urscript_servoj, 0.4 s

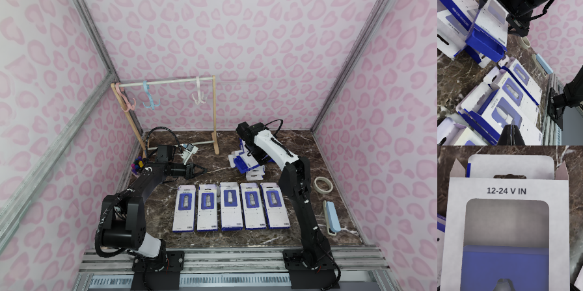R joints 27 137 132 -84 27 89, 450 -157 114, 23 -39 -89, -88 -47 -2, 97. L joints -4 87 56 -25 67 7, 312 127 190, 15 -93 -32, -63 -34 70, 0. Camera -119 65 876, 64 -1 -77, -1 -100 0
servoj([0.4779, 2.3917, 2.3110, -1.4583, 0.4690, 1.5534]) # right
rq_move(3) # right
servoj([-0.0781, 1.5225, 0.9715, -0.4345, 1.1720, 0.1168]) # left
rq_move(255) # left

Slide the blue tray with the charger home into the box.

servoj([0.4781, 2.3915, 2.2986, -1.4631, 0.4692, 1.5442]) # right
rq_move(0) # right
